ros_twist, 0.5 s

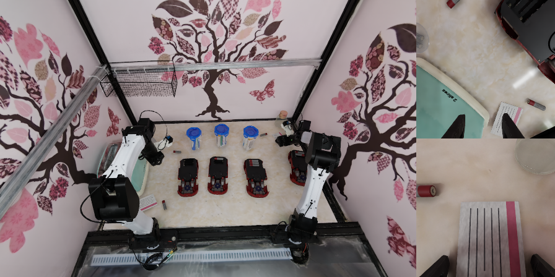R 545 -433 14, 63 19 -76, 27 -96 -1, 82. L 310 304 181, 18 0 -98, -70 -70 -13, 39. Camera -150 49 860, 65 0 -76, -3 -100 -3

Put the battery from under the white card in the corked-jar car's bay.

right_twist: {linear: {x: 0.008, y: 0.045, z: 0.074}, angular: {x: 0.37, y: 0.38, z: -0.89}}
right_gripper: {position: 0.056}
left_twist: {linear: {x: 0.000, y: 0.000, z: 0.000}, angular: {x: 0.00, y: 0.00, z: 0.00}}
left_gripper: {position: 0.039}
